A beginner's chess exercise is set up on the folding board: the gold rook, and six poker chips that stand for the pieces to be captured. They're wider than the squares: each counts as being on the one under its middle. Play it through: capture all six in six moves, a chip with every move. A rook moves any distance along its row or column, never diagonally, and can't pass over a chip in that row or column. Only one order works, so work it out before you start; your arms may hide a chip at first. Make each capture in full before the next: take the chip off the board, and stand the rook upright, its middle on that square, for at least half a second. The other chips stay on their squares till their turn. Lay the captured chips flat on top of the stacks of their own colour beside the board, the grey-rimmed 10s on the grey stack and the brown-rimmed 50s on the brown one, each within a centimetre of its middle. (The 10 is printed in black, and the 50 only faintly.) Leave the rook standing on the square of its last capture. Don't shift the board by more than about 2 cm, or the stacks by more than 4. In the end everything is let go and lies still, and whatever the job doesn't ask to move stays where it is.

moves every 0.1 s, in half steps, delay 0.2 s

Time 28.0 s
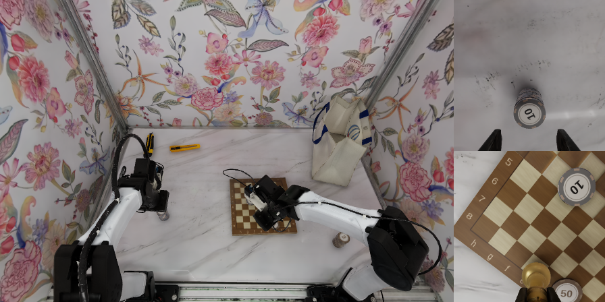C551 R529706341481595523576500565019 L438698352503595530600500492049

R497508500
R497504500
hold
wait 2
R498508499
R500514497
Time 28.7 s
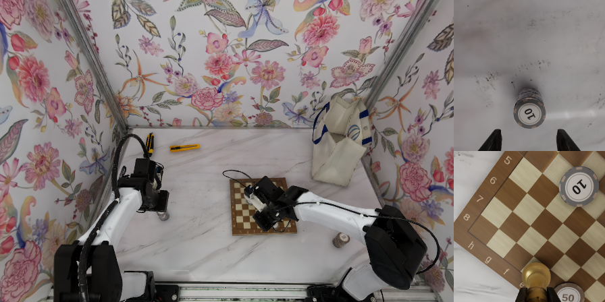C551 R529707341481596523576500565019 L438698352503595530600500492049

R500514497
R498512499
R494504501500498500519
R496502502500498500519
R496502502500498500514
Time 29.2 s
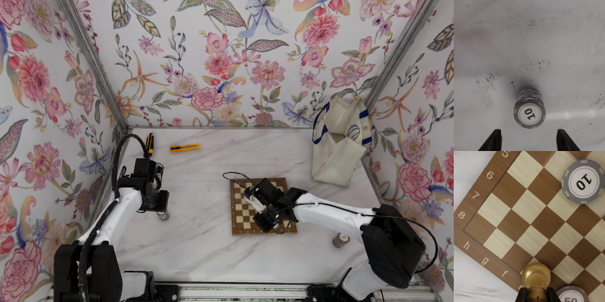C551 R529709340482596522576499565022 L438698352503595530600500492049

hold
R497496500
R497496500
R492474507505498504513
R488452513508496506513
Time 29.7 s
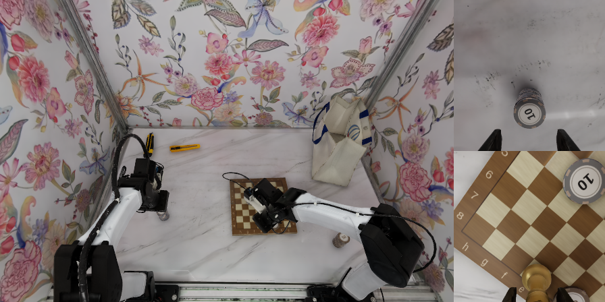C551 R529710340482596522576499565036 L438698352503595530600500492049

R499432512508490506507
R511418508508486506500
R543446499503482502500
R562480493500482500500
R560506489497484498500
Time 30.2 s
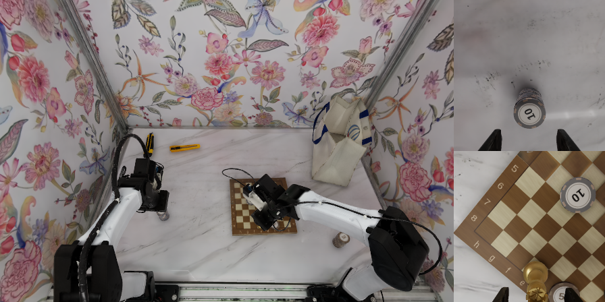C551 R529702342478594525572499569049 L438698352503595530600500492049

R547526483495482496500
R531526488497484498500
R522522494499486502500
R517516500500490503500
R512510501502490504500
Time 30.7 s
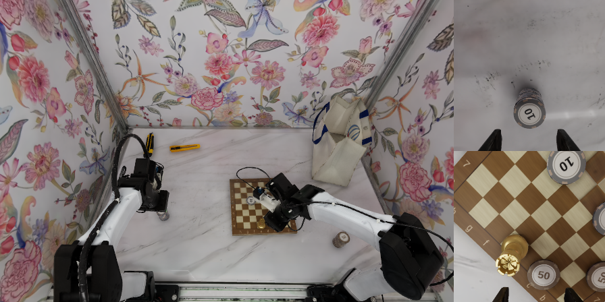C551 R539707340481596520567498575049 L438698352503595530600500492049

R509508502502492504500
R506508502502494504500
R503510502
R502512501
R502514501
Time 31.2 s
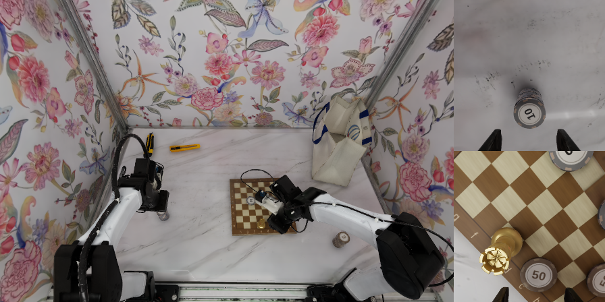C551 R541710340480596519563498577049 L438698352503595530600500492049

R502510501
R502506501
hold
hold
R502502497
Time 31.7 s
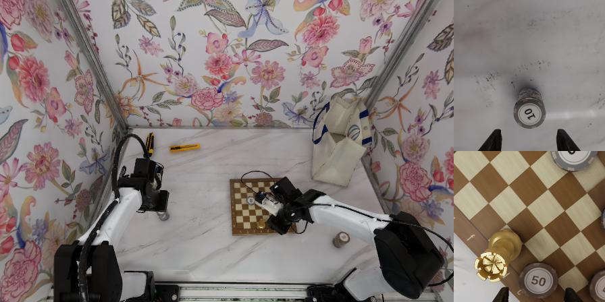C551 R541711340479596520563498578049 L438698352503595530600500492049

hold
hold
hold
hold
R502508501
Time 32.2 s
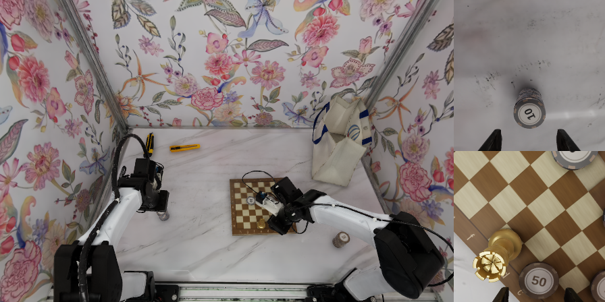C551 R541712340478596519563499578049 L438698352503595530600500492049

R500514503
R499518504
R498518506
R498518509
R498516509
R498512506
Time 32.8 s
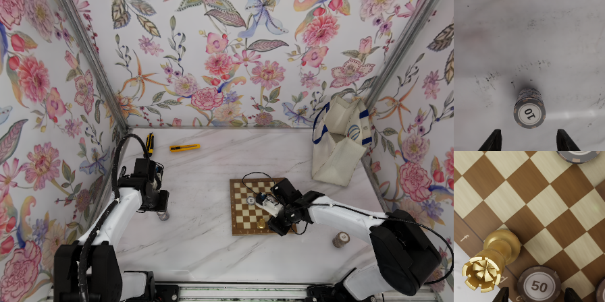C551 R542715340478596519563499578049 L438698352503595530600500492049

R496510505
R496508505
R498508503
R499504502
hold
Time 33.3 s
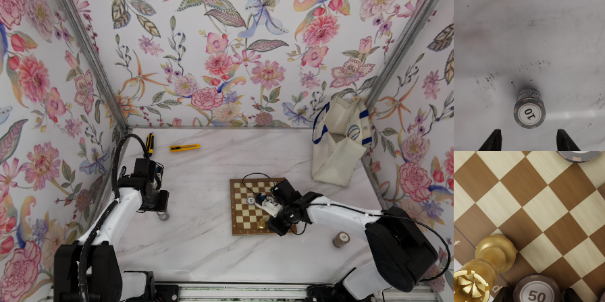C551 R542716341478596519563499578049 L438698352503595530600500492049

hold
hold
R499504502
R500506500
R500504500
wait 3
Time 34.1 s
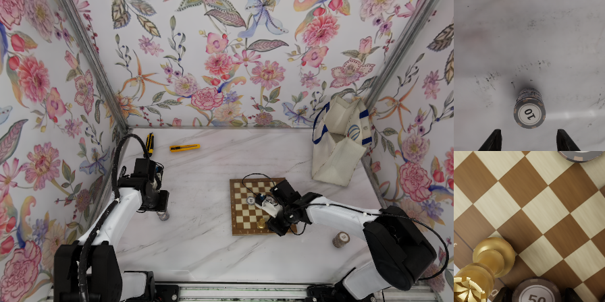C551 R541717341478596520563499578049 L438698352503595530600500492049

R501504498498498499495
R501506498497498498495
R501504498498500499481
R503504500498500499484
R504504498497500498491
R504504498497500498491
R504504498497500498491
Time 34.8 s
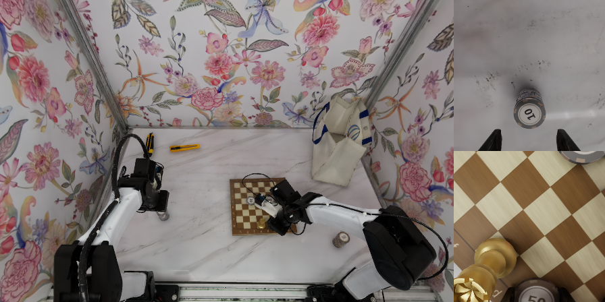C551 R541717341477595519563500578038 L438698352503595530600500492049

R504504498
R504504498
R498486506503500500490 L511500498500502500487
R493468512506500502490 L521500495500504500487
R499446512506506502490 L548500493500510500493
R503428510506510502490 L570500489500514500500
R503432510506510502490 L557500490500510500500
R519434504506518502490 L555500489502510501500
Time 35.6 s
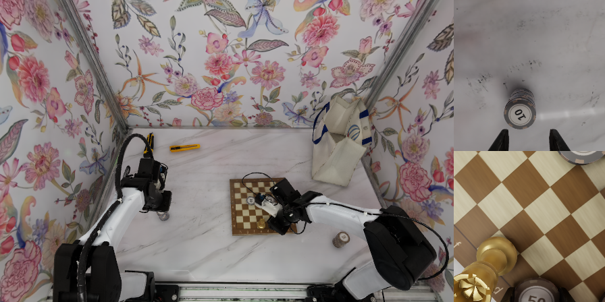C551 R541714341477596519563500578038 L445698351506595530599499484036

R534442498502526501490 L560498489500510503500
R543440492502532501490 L571498488502516504500
R549442491504536501490 L578498488500520503500
R552448491504538501490 L576502491499520504500
R555456489503538500490 L576502491499520504500
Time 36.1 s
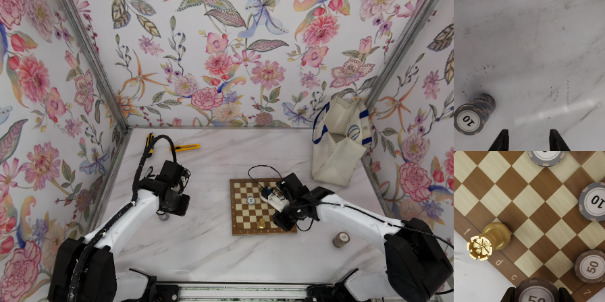C551 R546705341479595522572500570038 L460697348511595529595498470036

R561466485501540498490 L577502490499522504500
R561474481498540499490 L577502490502522504500
R561480478498540499490 L575502493502522504500
R561482478498542499490 L578502492502524504500
R561484478500542497490 L579502494502526504500
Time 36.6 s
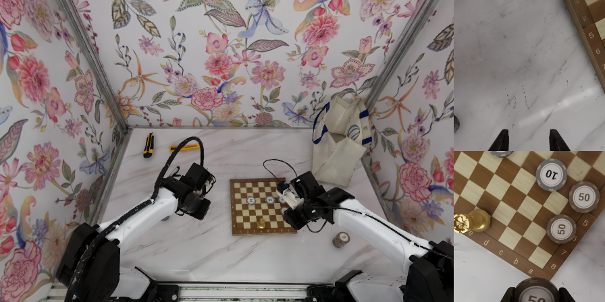C551 R556699339483595527585501552038 L478698346515595525588499452036

R557484480500540497490 L576502494502526504500
R558486478500540497490 L576502491502526504500
R558486478500540497490 L579504491502528504500
R558488478501540498490 L580504489502528504500
R560488479501540498490 L581506488502530504500
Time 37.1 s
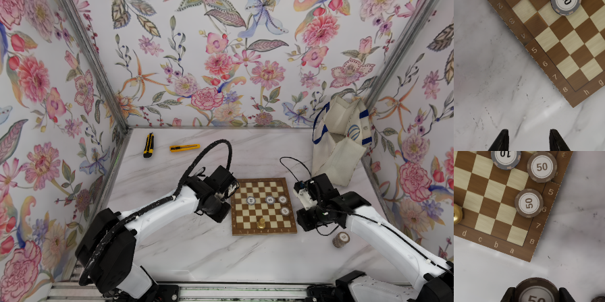C551 R565698336489595529594501533038 L493697344519595523578499438036

R561488478500540497490 L581506488500530503500
R559488477500540497490 L581506488500528503500
R561490475500540497490 L581510488499526504500
R565490473500540497490 L582512483499526504500
R562490473500538497490 L573516482498524506500
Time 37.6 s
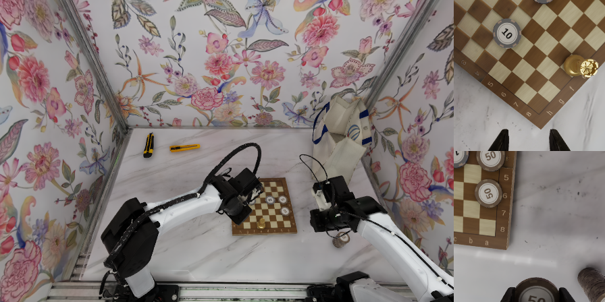C551 R576696333496595530600502508038 L513697342524595520564501423036

R567490473500538497490 L561522481495520506500
R567492470498538496490 L549526484495516506500
R564494470498534496490 L536528484495512506500
R552494474498526496490 L519528487495508506500
R544496478500520497490 L508524489496506505500
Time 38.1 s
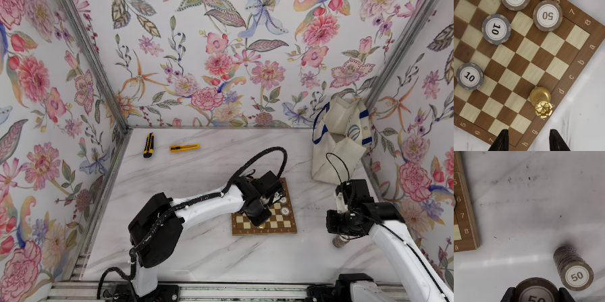C551 R589695329503596528598502482038 L528699341526595518554501416036

R535496479501514496490 L503520492496504505500
R527496483501508496490 L502518494
R521496485501506496490 L505518494
R518496489 L505518494
R518500489501504498490 L505514494
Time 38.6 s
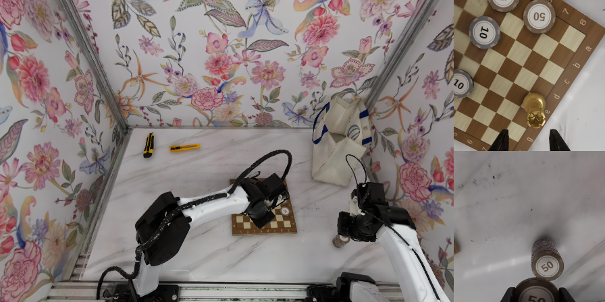C551 R596695326507596527596501471038 L529701340525595516553501415036

R517502490 L504512495
R514504491 L504510495
R508500496 L502510494
R503496500 L502510494
R500494503505498496490 L502510494
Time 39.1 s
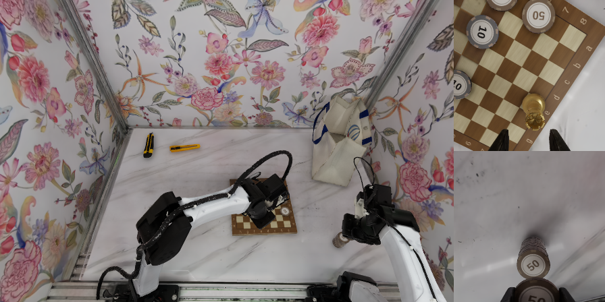C551 R600697324508597524595500468038 L529702340525596516552501415036

R500492503505498496490 L501508496
R500492503505498496490 L501504498
R503492502
R503494502
R502496501
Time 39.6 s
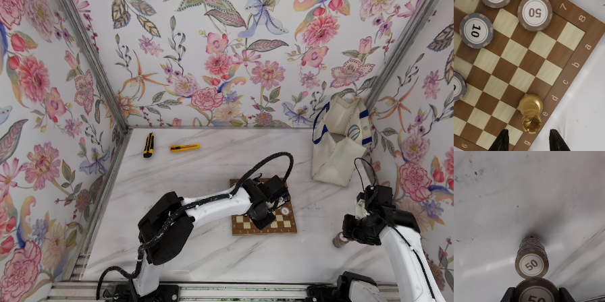C551 R600696324508596525595500468038 L529703340524596515551501414036

hold
hold
hold
R499518504 L502510501
R498530506 L504518501
R498530506 L504518501
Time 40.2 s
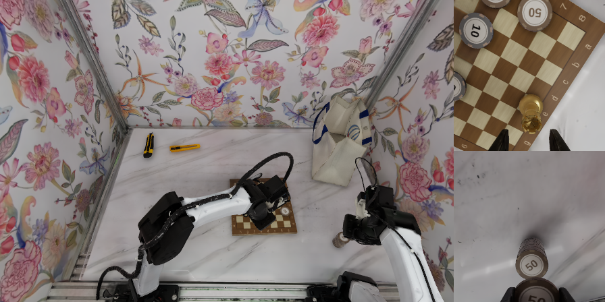C551 R600696324509596527595500469038 L529703340524596515551501414036

R500526510 L501520498
R503520512 L500520497
R502522511 L500520497
R501520508 L496524495
R500518510 L494526495
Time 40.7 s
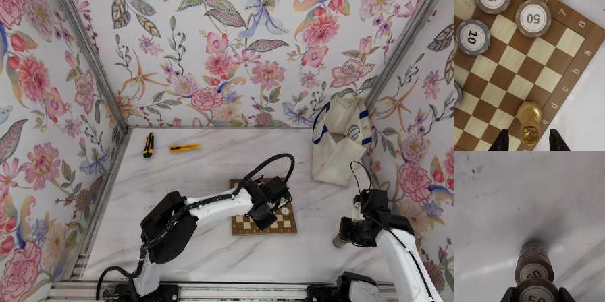C551 R599702324508596526595500470038 L532705340526595516551501414036

R501512508 L492522494
R502512507 L489522495
R502514504 L489524495
R500514503 L488524493
R500508503 L488522493
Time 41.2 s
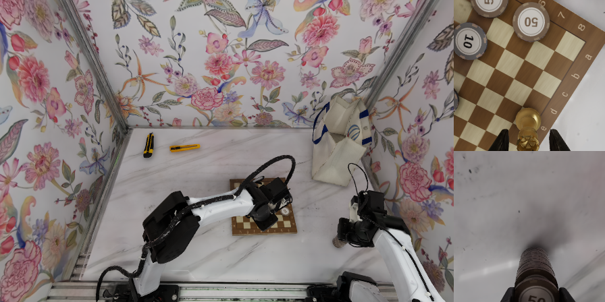C551 R599705325509596527596500470038 L532707340526595516551501414036

R502502504 L488518493
L488516493
L488516493
L489514495
L494508498
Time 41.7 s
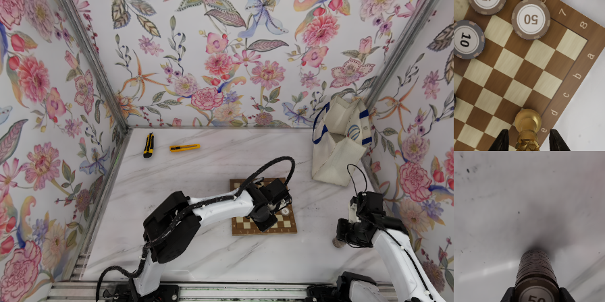C551 R599706326509596527595500470038 L532708340525596516551501414036

hold
hold
hold
R499498502502500501514 L497500500502500501473
R499498502502500501512 L499500502502500501473
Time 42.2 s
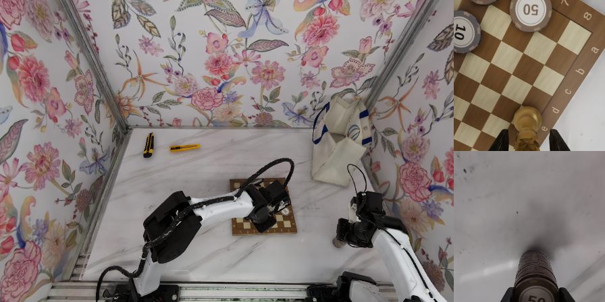C551 R600706325509596526595500469038 L531709339524596515551501414036

R499498502502500501509 L499500502502500501486
R500498500 L500500500500500500491
L500500500500500500491
L500500500500500500491
R499490502 L508478503502500497490
R499482502 L512458507505500494490
R500464500 L520440507505502494490
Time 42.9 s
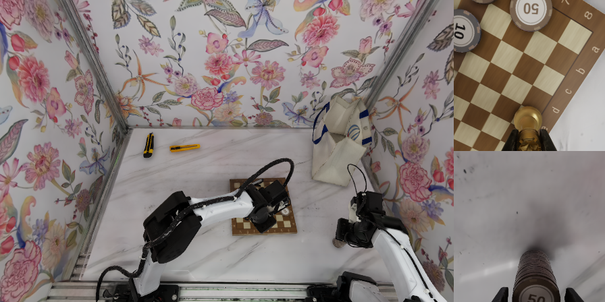C551 R600706326509596527595500469050 L531709339524596515551501414019

R500448500 L527422507505502494490
R500444497 L545422506505504494490
R499450492 L553436502502506497490
R498470486493500502500 L534466498
R498486486492500501500 L521506495497502508490
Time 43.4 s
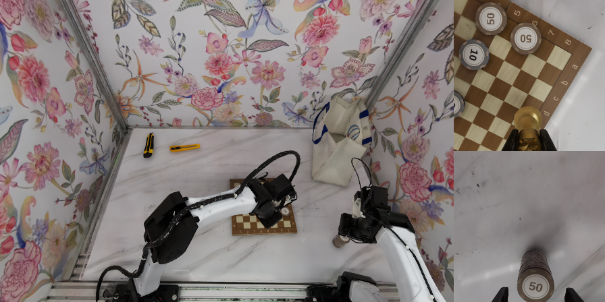C551 R600698327510595530595500469050 L537700341529594517549501413019

R497496488493500502500 L508526496496502509490
R497498490 L514526501497500508490
R499498494 L513520502
R498498496 L511508505
L508502506501500498490
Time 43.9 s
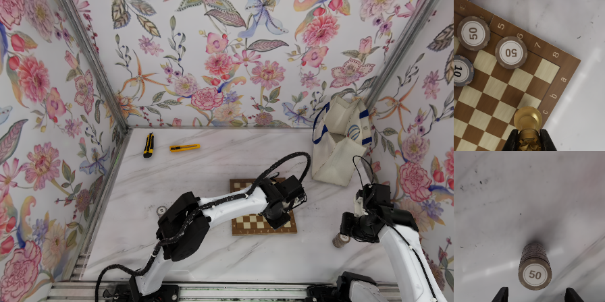C551 R600696326509596527595500469050 L542704339525596514547501412019

L508504509
L507510508
L507512508
L504514505500500500490
L501512506
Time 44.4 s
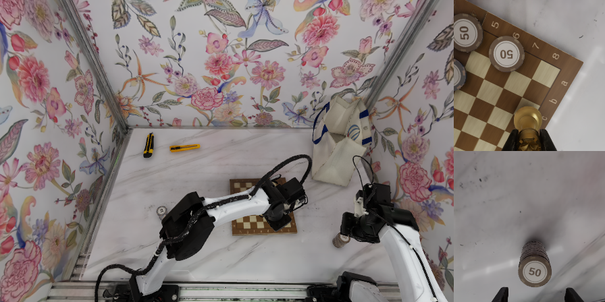C551 R600696326509596526595500469050 L543706340525596514547501412019

L499508504
L499502504
L501500506
L499500504
hold
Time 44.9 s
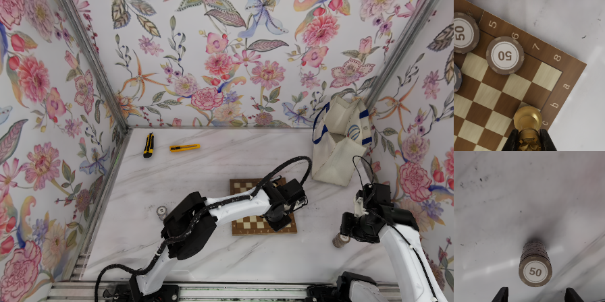C551 R599696326509596526595500469050 L543708340524596514547501412019

hold
L500504503
L499508502
L499510502
L499510502
L502506501500502500517
L502504501500502500517
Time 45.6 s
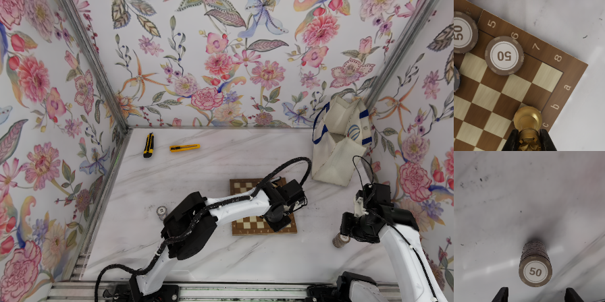C551 R599696326509596526595500469050 L543709340525596514547501412019

L500502500500502500513
hold
hold
hold
L506478505502500497513
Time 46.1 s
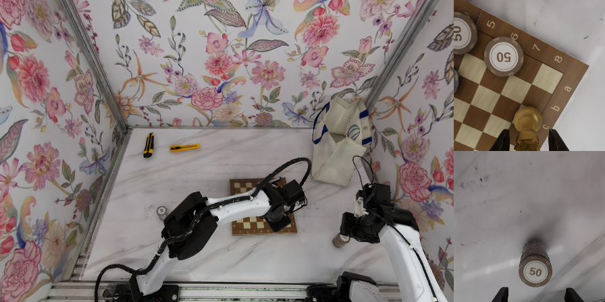C551 R599696326509596526595500469050 L543709340525596514547501412035

L511456508503498492513
L509440524503496492507
L506426542503492492500
L499436569503488492500
L486458584500484497500
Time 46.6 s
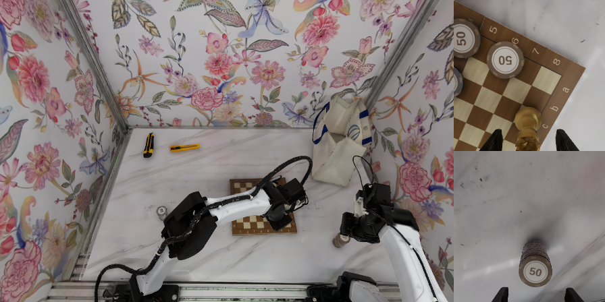C551 R599696326509596526595500469050 L545704342527595516547501412047

L480486575496486502500
L480510567492486504500
L484518555492490504500
L490518550494490501500
L492508534496494499500
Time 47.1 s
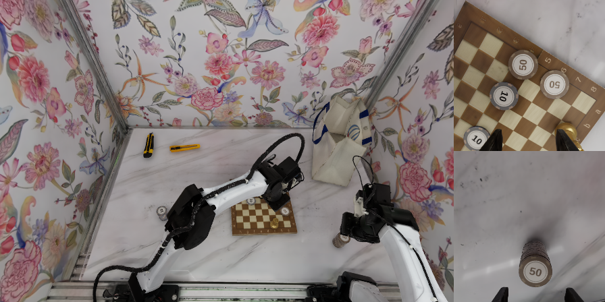C551 R599696326509596526595500469050 L543702358526595519556501417047

L498508523496496499500
L503508517
L505512514497496498500
L502512514
L503508517
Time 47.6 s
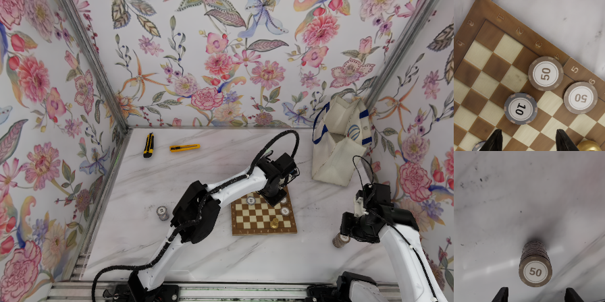C551 R599696326509596526595500469050 L542707362524596517558500419047

L505502516501496496500
L507502515501496496500
L506504512
L504508511
L503506510
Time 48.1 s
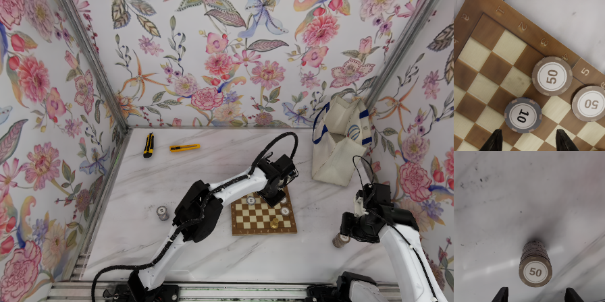C551 R599696326509596527595500469050 L542711363523596516559500419047

L501502508
L498502506
L498500506
L498500506
L498500506
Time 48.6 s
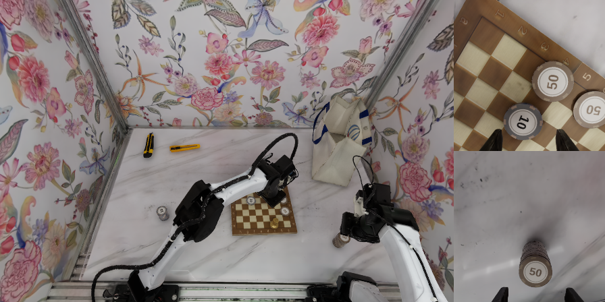C551 R599696326509596527595500469050 L543711364524596517559500419047

L498500506
L499500504
hold
hold
L503496500
